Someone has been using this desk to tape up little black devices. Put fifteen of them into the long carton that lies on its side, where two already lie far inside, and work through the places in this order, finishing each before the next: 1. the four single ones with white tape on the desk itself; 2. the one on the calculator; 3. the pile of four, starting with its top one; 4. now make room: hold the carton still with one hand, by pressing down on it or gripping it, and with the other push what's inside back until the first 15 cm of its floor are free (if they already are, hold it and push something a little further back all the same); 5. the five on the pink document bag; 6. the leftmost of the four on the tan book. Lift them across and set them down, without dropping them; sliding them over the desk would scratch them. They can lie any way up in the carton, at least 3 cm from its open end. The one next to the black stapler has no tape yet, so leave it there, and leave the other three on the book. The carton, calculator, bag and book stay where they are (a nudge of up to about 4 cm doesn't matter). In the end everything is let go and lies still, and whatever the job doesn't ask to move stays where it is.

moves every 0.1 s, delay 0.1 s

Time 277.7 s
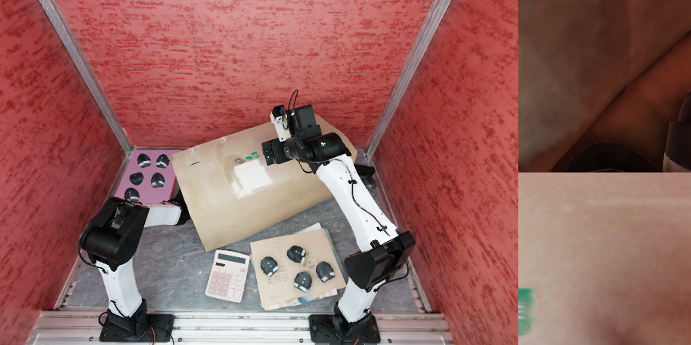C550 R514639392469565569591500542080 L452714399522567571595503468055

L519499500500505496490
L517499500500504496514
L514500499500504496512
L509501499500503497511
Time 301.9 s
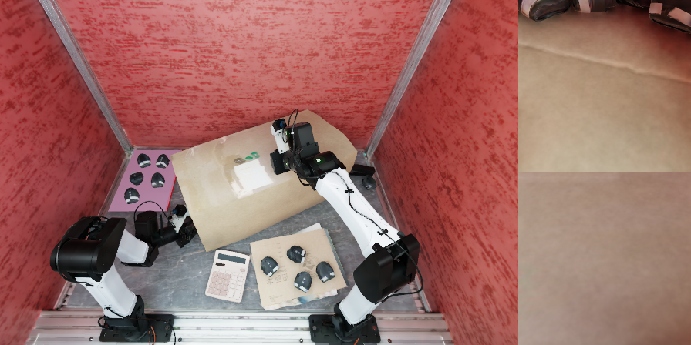C550 R514649392467561572591500541000 L448710367574536557563492423036

R502513498495500498500 L504489503506503499500
R502513498495500498500 L503490503505502500500
R501513498495500497500 L502492503504502500500
R501513497495500497500 L502494502503501500500
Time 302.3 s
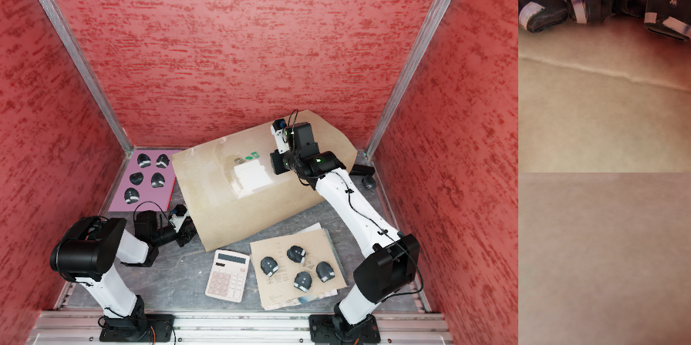C550 R514649392467561572591500541000 L448708367575533557561495421036

R501513498495500497500 L501497502
R501513498495500498500 L501498502
R501513498495500498500
R501513498495500498500
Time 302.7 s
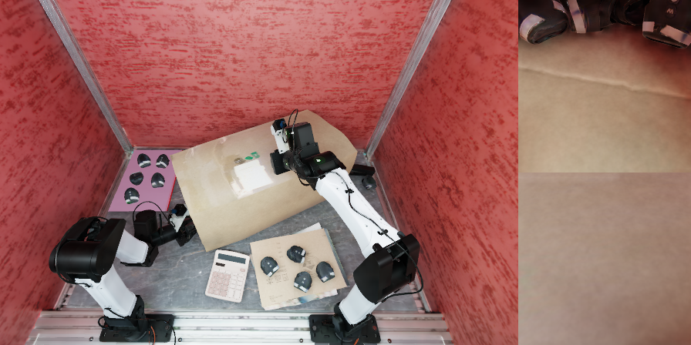C550 R514649392467561572591500541000 L448707367576532557561496421036

R501513498495500498500
R501513498495500497500
R501513498495500497500
R503513494493500496500 L490504503496493501500
R505512491491500495500 L481508506492487502500
R505506490490500495500 L462507509490476503540
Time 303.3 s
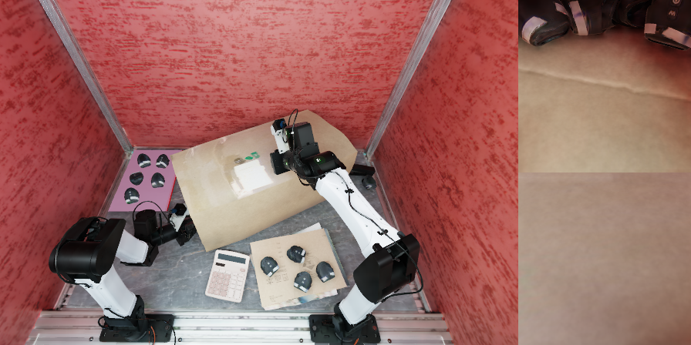C550 R514649392468562571591500541000 L448707368574533559563497422036

R505499490490500495500 L444507510488466503540
R504487492493500496540 L424506509487456503537
R503474494496500498540 L412507507486450502515
R498464499502499501540 L405508505486447502508
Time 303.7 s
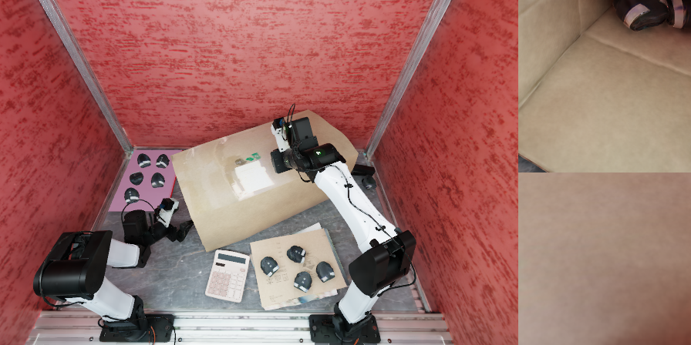C550 R518650390475573564592499538042 L425703374543538582589496455089

R490455505508497505540 L402510502487446501500
R489455507512497506540 L403511498487447500500
R490456507513497507525 L403508496488448500500
R490457507514497507509 L414501498492455500500
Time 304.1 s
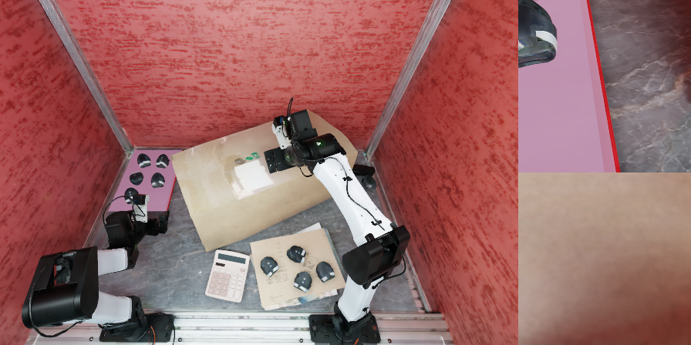C550 R518649390476576560592499539087 L401703375504545589600496498089

R490457509515498507500 L426495500495461501500
R490456511516498507500 L450495501498474501500
R490456511516498508500 L468497501499484501500
R490459511515498507500 L481503499498491500500
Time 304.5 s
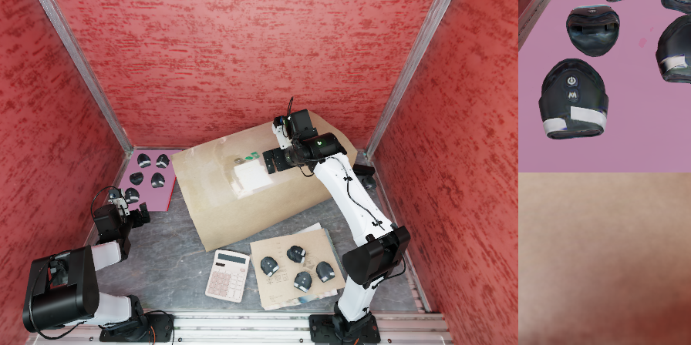C550 R517647390474575561592500539090 L385698377478544587597498525089

R492467509513498506500 L488507498497494499500
R494475506510499504500 L491508498497495499500
R497483504507499503500 L492508498497495499500
R499487501505500502500 L492508497497496499500
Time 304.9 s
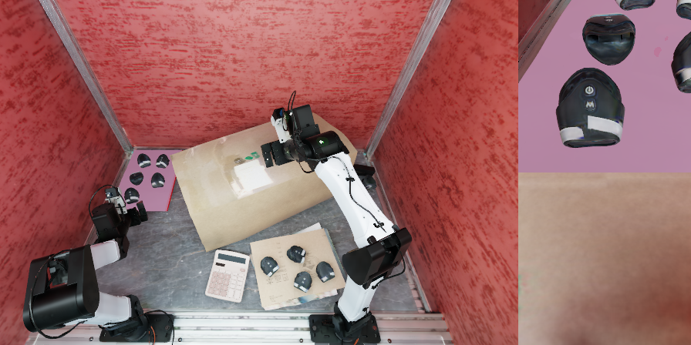C550 R515641392470568567591500540090 L383698377477544587596498527089

R501490500504500501500 L493508497497496499500
R502493499 L494507498498496499500
R502498499 L496504499498497499500
R501503500 L498502500
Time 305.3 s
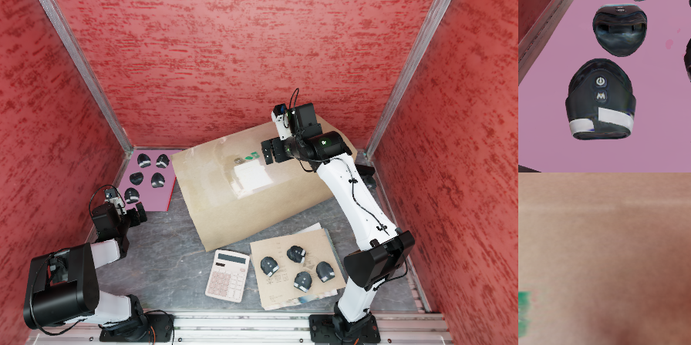C550 R515637392469565570591500541090 L382700376474547584595498530089

R501506500
R501506500
R501506500
R501506500
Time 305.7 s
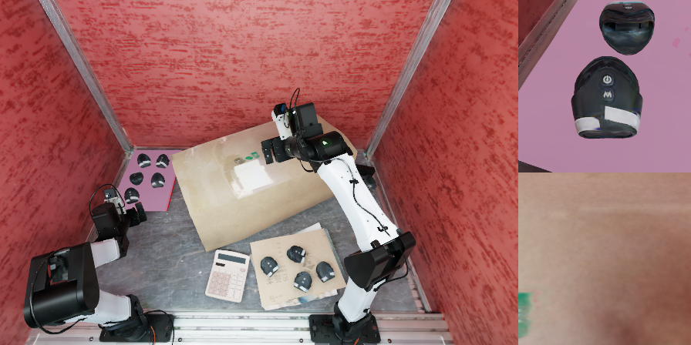C550 R515637392469565570591500541090 L381700377473547584595498531089

R500506500
R500506500
R500505500
R500505500
R500504500
R500504500
R500503500
R500503501
R500503501
